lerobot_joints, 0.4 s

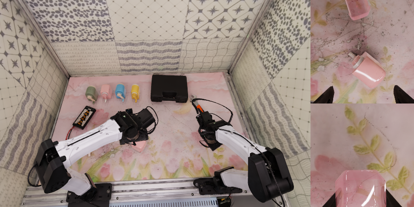R joints 15 74 37 -48 21 75, 204 -309 54, 15 -32 -93, -88 -48 2, 53. L joints -54 89 73 -66 -16 -62, 212 90 149, 27 3 -96, 15 -99 1, 80. Camera -100 9 906, 55 -3 -84, -5 -100 0
{"right_j1.pos": 15.4, "right_j2.pos": 73.8, "right_j3.pos": 37.1, "right_j4.pos": -48.5, "right_j5.pos": 20.9, "right_j6.pos": 75.5, "right_grip.pos": 57, "left_j1.pos": -54.0, "left_j2.pos": 88.6, "left_j3.pos": 72.5, "left_j4.pos": -65.9, "left_j5.pos": -15.6, "left_j6.pos": -61.9, "left_grip.pos": 86}

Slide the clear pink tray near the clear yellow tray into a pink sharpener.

{"right_j1.pos": 16.4, "right_j2.pos": 67.5, "right_j3.pos": 32.0, "right_j4.pos": -41.8, "right_j5.pos": 16.8, "right_j6.pos": 52.8, "right_grip.pos": 37, "left_j1.pos": -52.3, "left_j2.pos": 80.7, "left_j3.pos": 62.7, "left_j4.pos": -54.6, "left_j5.pos": -15.8, "left_j6.pos": -36.3, "left_grip.pos": 85}
